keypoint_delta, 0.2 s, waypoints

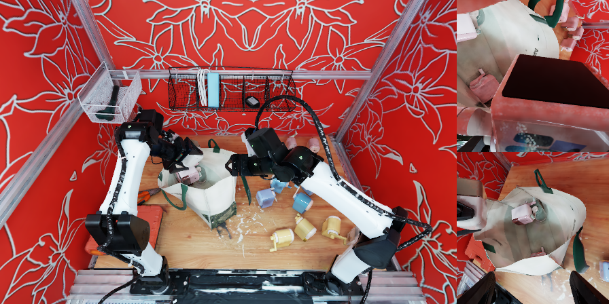R 36 564 427, -54 69 49, 84 42 33, 78. L -122 574 459, 66 72 23, 66 -69 28, 77. Camera 880, 0 76 65, 100 0 0

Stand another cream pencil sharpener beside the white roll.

R474484497498484521506495512 L499501505483503504556453510
